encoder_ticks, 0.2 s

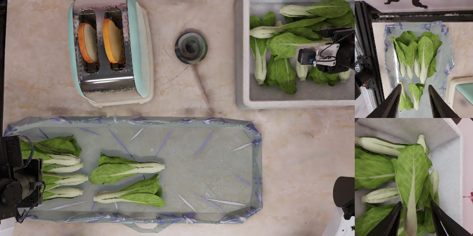R joints -9 147 141 -59 -29 -100, 592 -320 103, 46 42 -79, 86 1 51, 57. L joints 8 88 80 -82 -11 -82, 255 374 174, -1 20 -98, 100 1 -1, 56. Camera 366 10 953, 4 3 -100, 0 -100 -3
1940,3718,3650,1382,1718,910,57,2138,3044,2960,1115,1925,1117,56

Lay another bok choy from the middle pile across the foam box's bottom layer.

1938,3713,3618,1368,1714,909,58,2138,3044,2960,1115,1925,1117,55
